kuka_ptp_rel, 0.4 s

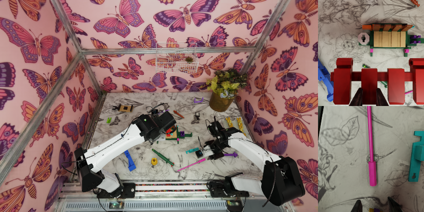R joints 16 73 43 -60 -13 -93, 163 -214 65, -8 22 -97, 94 33 -1, 31. L joints -55 85 87 -76 -20 -51, 222 88 231, 44 -1 -90, -2 -100 0, 20. Camera -120 61 885, 63 1 -78, -1 -100 -2

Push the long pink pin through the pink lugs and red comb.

R: PTP_REL {A1 1.61, A2 1.14, A3 -3.55, A4 5.01, A5 -0.01, A6 1.59}
R: GRIP(32.0)
L: GRIP(0.0)
